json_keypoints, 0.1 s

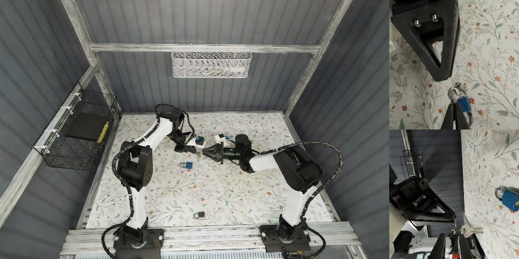R 337 15 145, 19 97 -15, -8 -14 -99, 17. L 343 70 147, -14 -60 -79, -93 36 -11, 5. Camera -151 86 890, 65 -2 -76, -3 -100 1
{"right": {"points": [314.1, -101.9, 162.5, 338.1, 17.1, 162.9, 335.2, 12.2, 126.7]}, "left": {"points": [359.0, 142.7, 241.4, 331.2, 74.7, 145.7, 353.9, 65.9, 148.5]}}

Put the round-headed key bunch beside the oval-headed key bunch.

{"right": {"points": [314.1, -101.9, 162.6, 338.0, 17.1, 162.9, 335.2, 12.2, 127.0]}, "left": {"points": [358.1, 140.4, 243.7, 333.3, 71.6, 148.0, 351.8, 64.4, 150.4]}}
